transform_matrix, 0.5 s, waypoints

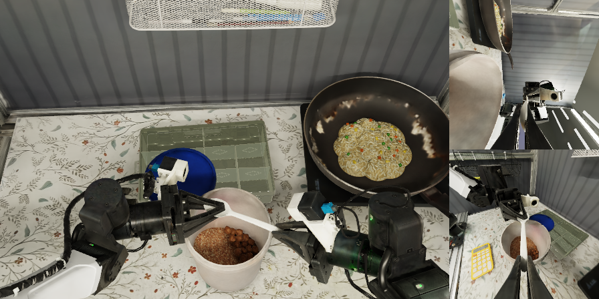R 296 -87 246, 40 85 -34, 90 -44 -2, 10. L 343 19 232, 16 -99 -1, 4 0 100, 7. Camera -5 -8 921, 56 2 -83, 1 -100 -1
right matrix: 0.168 0.899 0.404 0.296 0.298 -0.437 0.849 -0.087 0.940 -0.022 -0.341 0.246; gripper: 0.010
left matrix: 0.986 0.041 0.163 0.343 0.164 -0.003 -0.987 0.019 -0.040 0.999 -0.009 0.232; gripper: 0.007

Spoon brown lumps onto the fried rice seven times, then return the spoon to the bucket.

right matrix: 0.167 0.900 0.403 0.296 0.298 -0.436 0.849 -0.087 0.940 -0.022 -0.341 0.246; gripper: 0.000
left matrix: 0.987 0.041 0.156 0.342 0.156 -0.003 -0.988 0.018 -0.040 0.999 -0.009 0.232; gripper: 0.046
